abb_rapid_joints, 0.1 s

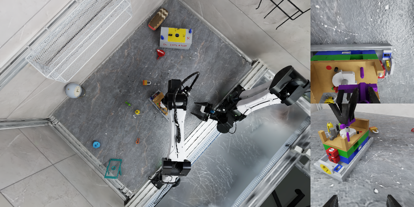R joints 90 74 7 24 61 39, 145 -90 72, 87 37 -32, 39 -92 0, 60. L joints -49 120 110 -80 1 45, 264 -6 126, -1 -1 -100, -100 7 1, 13. Camera 289 91 928, 5 -5 -100, -73 -68 0
T_ROB_R: MoveAbsJ [90.4,73.6,7.0,24.1,60.8,38.7], vmax, fine, tool0;
T_ROB_R: g_MoveTo 60.0;
T_ROB_L: MoveAbsJ [-48.8,120.4,110.4,-79.7,0.7,44.7], vmax, fine, tool0;
T_ROB_L: g_MoveTo 12.6;

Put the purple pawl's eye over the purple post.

T_ROB_R: g_MoveTo 59.6;
T_ROB_L: MoveAbsJ [-48.9,120.3,109.9,-79.1,0.5,45.1], vmax, fine, tool0;
T_ROB_L: g_MoveTo 6.6;
